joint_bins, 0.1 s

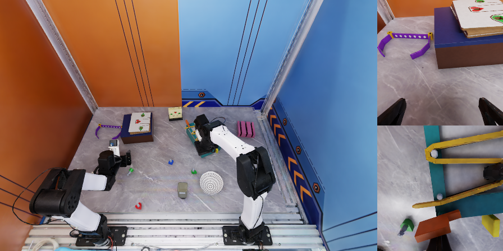R joints 26 108 86 -57 2 5, 363 -140 97, 21 5 -98, 34 -94 3, 0. L joints -2 91 21 44 -7 1, 379 309 58, 89 8 -44, 6 -100 -7, 92. Camera -134 -58 879, 65 0 -76, 0 -100 0

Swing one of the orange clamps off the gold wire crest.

128 128 128 128 127 128 0 128 128 128 128 128 128 255
